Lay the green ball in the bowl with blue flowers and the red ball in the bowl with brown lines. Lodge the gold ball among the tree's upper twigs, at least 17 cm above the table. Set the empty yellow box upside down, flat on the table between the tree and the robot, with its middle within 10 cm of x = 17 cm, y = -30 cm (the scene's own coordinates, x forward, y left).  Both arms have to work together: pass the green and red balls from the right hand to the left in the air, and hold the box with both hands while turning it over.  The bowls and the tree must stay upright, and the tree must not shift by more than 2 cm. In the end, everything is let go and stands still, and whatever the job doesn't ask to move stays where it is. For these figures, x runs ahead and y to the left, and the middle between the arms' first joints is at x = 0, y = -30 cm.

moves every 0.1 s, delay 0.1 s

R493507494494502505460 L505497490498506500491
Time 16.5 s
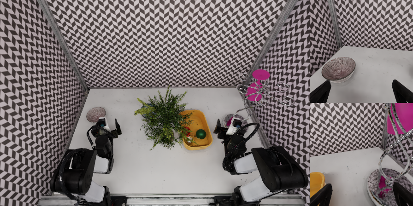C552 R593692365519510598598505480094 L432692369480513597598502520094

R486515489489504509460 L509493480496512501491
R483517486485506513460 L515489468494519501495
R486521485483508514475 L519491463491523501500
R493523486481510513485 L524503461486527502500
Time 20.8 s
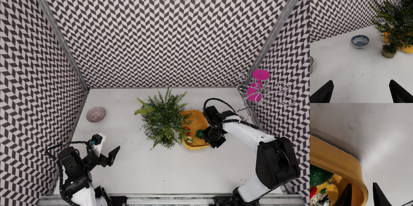C552 R567711340497600500560502420021 L450678329550536579584501446086

R502504498500498500489
R501504498500499500493
R501504498500500499493
R501504498500500499493
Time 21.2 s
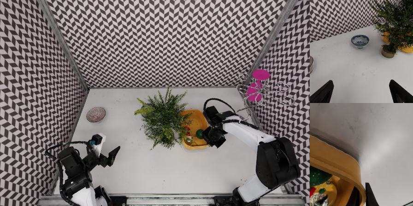C552 R567712340497600501561503421008 L450679329550536579584501446086

R501503498
R502503498
R505497496501500500493
R508491494501499501493
R520491487501490501493
R529490482501482500493
R536490476502471500493
R538490476502463501493
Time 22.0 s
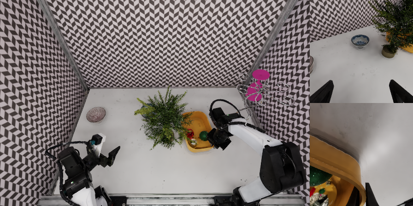C552 R574711336496600500567502426008 L450679329550536579584501446086

R533491480502460501493
R526491485502460501493
R518492489503458502493
R514493491503456502493
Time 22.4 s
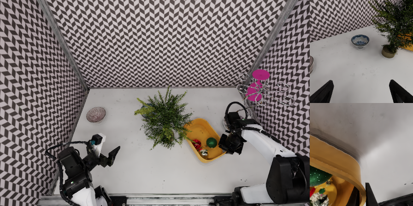C552 R585711328496600498587502450008 L450679329550536579584501446086

R508493493503455502493
R503492494503454502493
R495493495503454502493
R490493496502455502493
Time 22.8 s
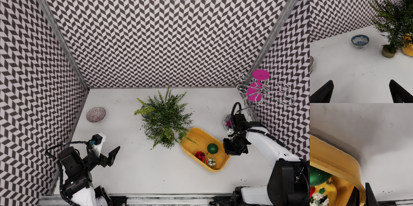C552 R588711325497600497599503489008 L450679329550536579584501446086

R483493496502456502493
R477493496502456502493
R472494495501459502493
R471495495501463502493
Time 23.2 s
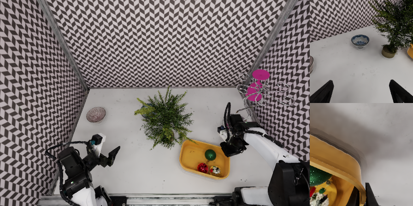C552 R585711323498600496595503531008 L450679329550536579584501446086

R470496494501467502493
R470498494501470501493
R475502495502476501493
R479505496502481501493
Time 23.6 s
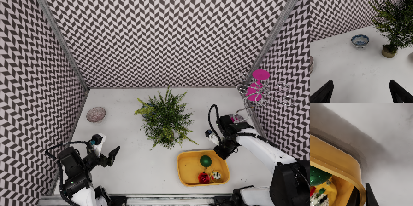C552 R576711321500600495579503561008 L450679329550536579584501446086

R487503498502489502493
R492501499501493501493
R495501499501496501523
R496501499501496501523
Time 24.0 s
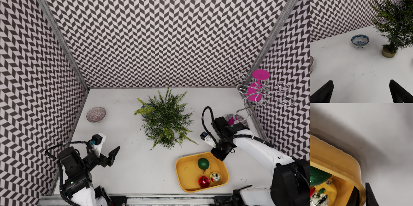C552 R574712321500600496572502569010 L450679329550536579584501446086

R496501499500497501518
R496499500
R496498500
R497498500
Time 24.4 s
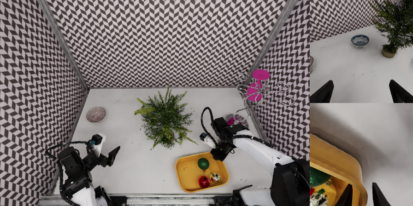C552 R573712320500600496571502571029 L450679329550536579584501446086

R498498500
R498498500
R499487500
R499476501
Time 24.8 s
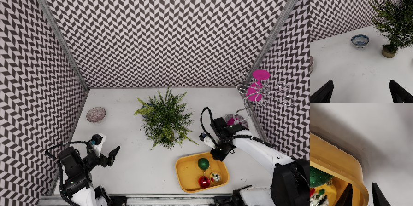C552 R573712320500600496570503571029 L450679329550536579584501446086

R492463493502507505540
R485456485503515509540
R475462469504526516532
R469471460503535520512
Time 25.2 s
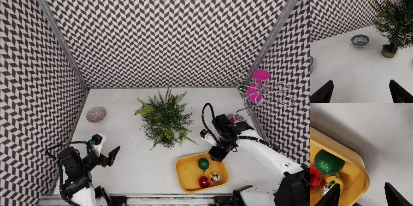C552 R570702320495600501574503568071 L450679329550536579584501446086

R471482461501536520506
R476490466498534518500
R486496481496526512500
R492500492496518507500
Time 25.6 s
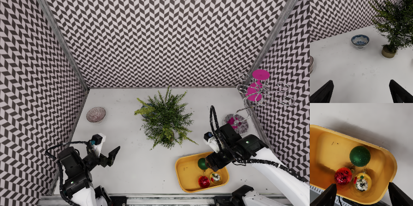C552 R560695309478597511587514547079 L450679329550536579584501446086

R497502498497512503500
R498502499498508502500
R499502500499505501500
R499501501499504501500
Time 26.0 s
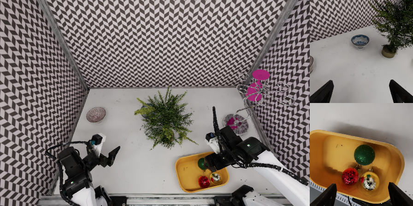C552 R559694308476597510591519537079 L450679329550536579584501446086

hold
hold
hold
hold
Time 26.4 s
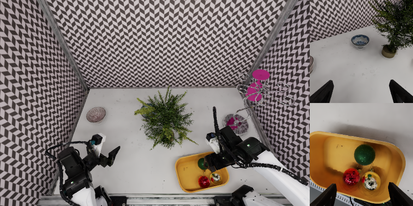C552 R559695308476596510592520534079 L450679329550536579584501446086

hold
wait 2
R499510503
R498519507
R496531510
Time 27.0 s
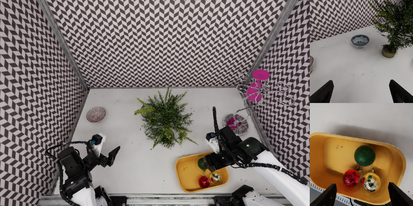C552 R559696308476596510592520534079 L450679329550536579584501446086

R493537514
R490537516503499501500
R488534516504499502500
R487528516506500503500
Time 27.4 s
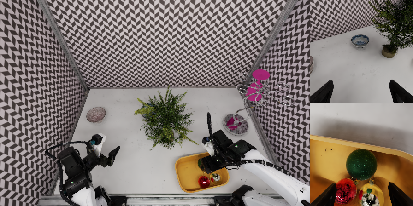C552 R558709309478597506592519533079 L450679329550536579584501446086

R487523515506500503500
R489517513505500502500
R491513513504500502500
R493507510504500501500
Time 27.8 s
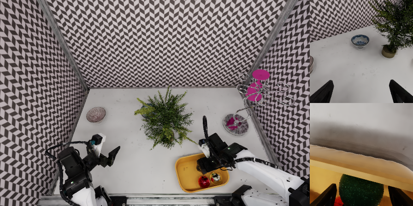C552 R556718312476597508592520534079 L450679329550536579584501446086

R496503507503500501500
R497500504
R499500503
R500500501501500500469
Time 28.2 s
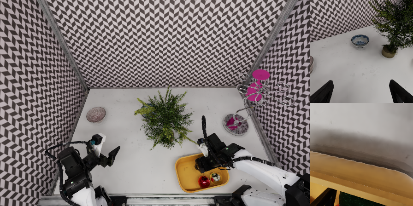C552 R554719313475596510592520535079 L450679329550536579584501446086

R500500500501500499469
R500500500500500499483
R501500500500500499492
R501500501500500499492
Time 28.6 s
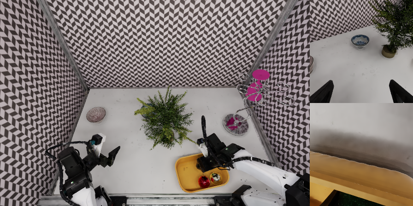C552 R554719313475596510591520535057 L450679329550536579584501446086

R501500501500500500492
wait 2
R503488500
R504477499
R506459497
R507444498
R506442497507495503490
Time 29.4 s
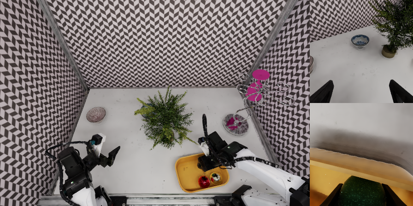C552 R554713313475596510592520534057 L450679329550536579584501446086

R506448494510491504490
R502462491514485505490
R497469494518480506490
R487475495523472506490
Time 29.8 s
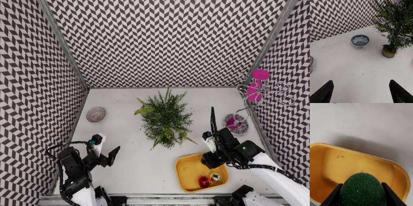C552 R555698313470593521588519543057 L450679329550536579584501446086

R480478495527465504490
R473484492529460502490 L511501493498506498500
R468485492531457501490 L521502485496511497500
R466487492532457500490 L540503471493520493500
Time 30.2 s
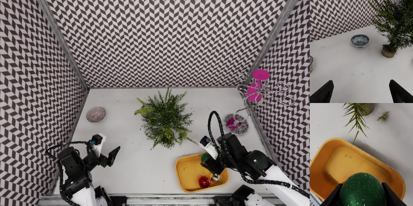C552 R551693310459586530569508572057 L450679328551537578584500445086

R466487492533457500490 L555501460491527490500
R465487491534458500490 L565498451490532488500
R465486491535459501490 L567497448490534487500
R463485490536459502490 L564497448488532486500
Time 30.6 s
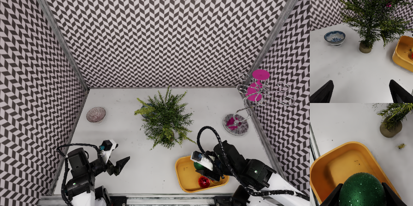C552 R542693304446578531531484594057 L466682316572539558565490425086

R463485490536460503490 L560501451485530486500
R462484488537460504490 L555503457484526487500
R462483487538461505490 L552500465484522488500
R466482488535466506490 L552497477488515489500
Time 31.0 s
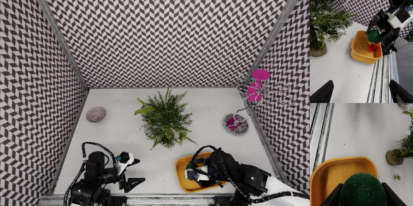C552 R533693299435571527491457590057 L487684294593534515526472407086

R469481490532471507490 L553494488491509490500
R469481489532471507490 L549492503495500491500
R467482486534468507490 L545489513499494492500
R469483486531470506490 L529481519504491490500
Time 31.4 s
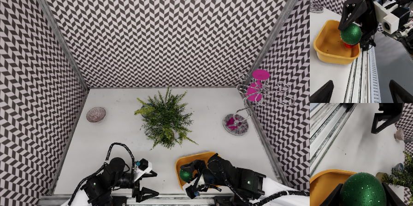C552 R526692294425562523466433566057 L502689283594534491507457410086

R472486486527473506490 L517476517506492490500
R480485490519481506490 L507477513506494490500
R487486493512488506490 L504481508505496493500
R492487496507493506490 L503487505503497495500
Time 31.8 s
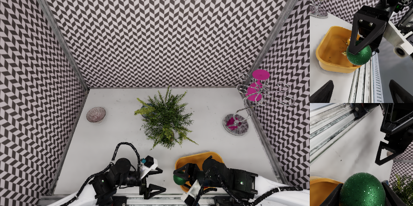C552 R520692292421559518452423542057 L507687287595530497510459410086

R493488497505495506490 L503490504502498496500
R494489497503496506490 L502493503501499497500
R495490496502496505490 L501496501
R496492497501497504490
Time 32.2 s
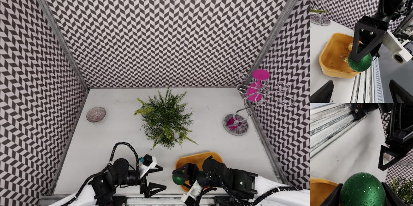C552 R519691292419556518453420537057 L508684288597526500510460409086

R497493498501498503490
R498496499
R500498499
hold
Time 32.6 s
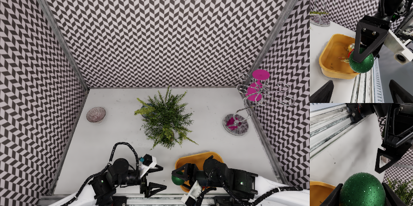C552 R518689291417553517454418535057 L508684288597525500510460409086

hold
hold
R500502500
R500502500
R501502501
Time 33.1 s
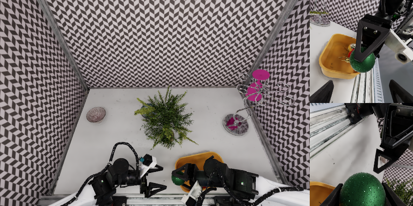C552 R518689291417553517455418534057 L508684288597525500510460409086

R501502501
R501502501
R501502501
R501502501
R501502501
R501502501
R501502501
R501502501
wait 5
L509502501
L519503502
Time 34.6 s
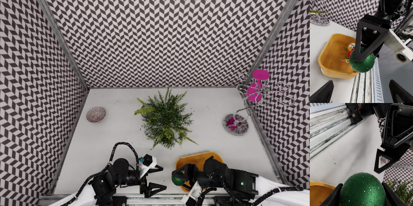C552 R518689291417553516454418535057 L508684288597526499510460409086

L531503505
L539497509503498497500
L536485512506496493500
L532474513508495489500
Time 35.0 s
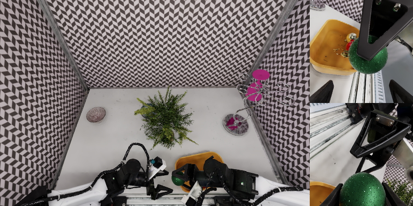C552 R518689291417553517454418535057 L515695286593537494512455411086

L526468513508495487500
L523472511506496489500
L516477509505497491500
L511479507504497492500
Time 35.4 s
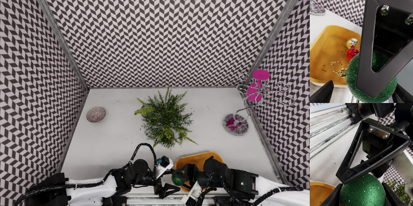C552 R518689291417553517454418535057 L522693288594533497512458410086

L507481506504498493500
L506483505503498494500
L505485505503498495463
L505486504503498495463
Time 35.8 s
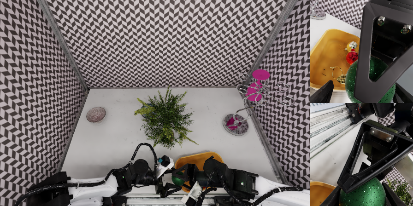C552 R518689291417553517454418535057 L523691288595531497511459410077

L504488505502498496480
R499499496 L504489506503498497494
R499499497 L503489507503498497494
R499499497 L504490506503498497494
R498499497 L503490506502498497504
R498499497 L503490506503498497500
R498499497 L503490506503498497500
R498498497 L503490506503498497500
R499498497500498501524 L503490506502498497500
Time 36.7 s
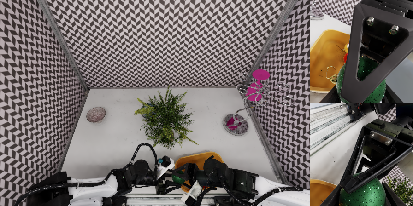C552 R518689292418554519455418535057 L524691287595530496509458410056

R499498497500498501524 L503490505502498497500
R499499497500499501516 L503492504502499497500
L498504498
R501502499 L497506497
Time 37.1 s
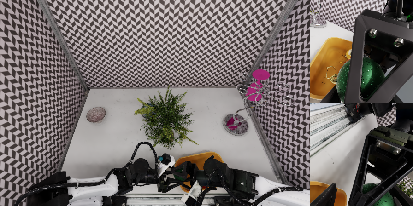C552 R518689291417552517455417535080 L526687290597526500510460409056

R501502499 L497506496
R501502500 L486504496
R501502500 L474502496
R508499500 L454499499500499502500
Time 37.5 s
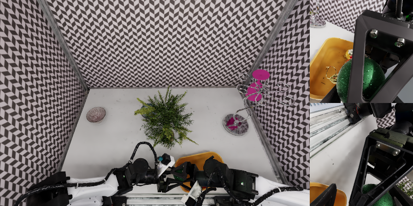C552 R517688291416551517456417534080 L524686289597526499509460409056

R516500499499501497500 L441497500
R525503497498501493500 L437503512503495504500
R530510495496500488500 L439512521505493506500
R528504498497499486488 L445535522501495514500
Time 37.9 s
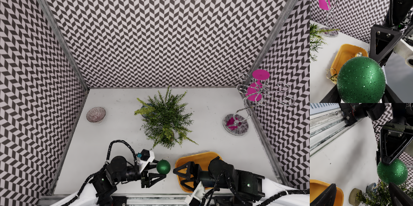C552 R520686290415550517457416534080 L506678297598517513518469407055

R526494500499497487488 L449550522495497518500
R523491501500495484493 L455545522493499517500
R523495500500494480500 L460533523494502513500
R521503500499492475500 L467521527495504511500
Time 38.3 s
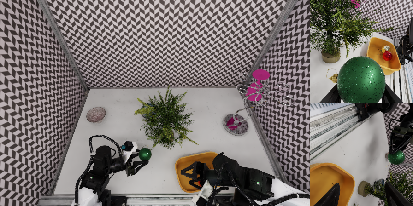C552 R529685290424563515445425536069 L487688315589532532541476412055

R521509501499492473500 L472515531496505509500
R521510502499492472500 L480510527497506507500
R522509502499492473500 L486507523498507506500
R522507504500493473500 L490505526497507506500
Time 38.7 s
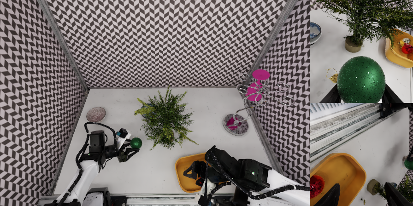C552 R535688289443582507424444535069 L475694330583545534547477415055

R523506506501493473500 L489505535495506507500
R523507506501493473500 L490507545493505508500
R524506507501493473500 L490508550492504510500
R524506507501493473500 L495508552492505512500
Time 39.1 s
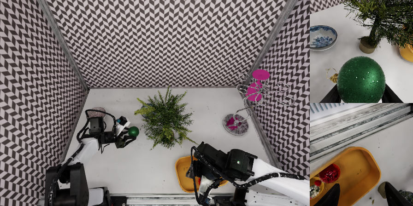C552 R540692290468595501410470532069 L470695348579552532546483413055

R524506506501493472500 L500509551491507513500
R525505505500492472500 L506509549491508515500
R525504505500492472500 L511511547490508516500
R524503506500492473500 L516512544490507518500
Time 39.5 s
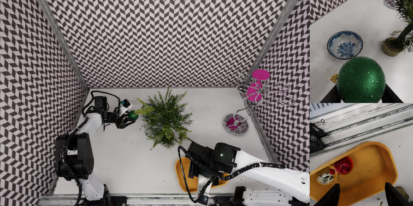C552 R545694292494600498404495527069 L468694373572562531545494411055

R523503505500492474500 L518514542490506520500
R518500504500494482500 L517516529490505519500
R514497503500495488500 L514518517489503517500
R510494502500496494500 L507520497487502511500
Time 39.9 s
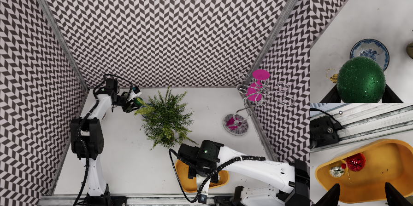C552 R550697293515599496404516523069 L473693394560573531540506408055

R507494502500497496500 L502519487486501506500
R506494502500497496500 L501518480486501503500
R505494502500497497500 L504515480488501501500
R505496502500498497500 L505514482489501500500
